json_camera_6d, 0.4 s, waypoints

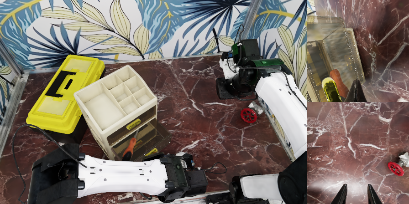R 242 -34 726, -5 15 99, 99 -11 7, 32. L -9 191 693, -24 -14 96, 22 96 19, 0. Camera 774, 0 -60 -80
{"right": {"position": [0.242, -0.034, 0.726], "rotation": [-0.119, -0.982, 0.146, 0.991, -0.109, 0.072], "gripper": 0.032}, "left": {"position": [-0.009, 0.191, 0.693], "rotation": [0.947, -0.255, 0.197, 0.218, 0.957, 0.191], "gripper": 0.000}}

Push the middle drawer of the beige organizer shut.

{"right": {"position": [0.241, -0.057, 0.724], "rotation": [-0.102, -0.993, 0.055, 0.993, -0.099, 0.062], "gripper": 0.032}, "left": {"position": [-0.049, 0.141, 0.719], "rotation": [0.954, -0.235, 0.187, 0.189, 0.954, 0.235], "gripper": 0.000}}
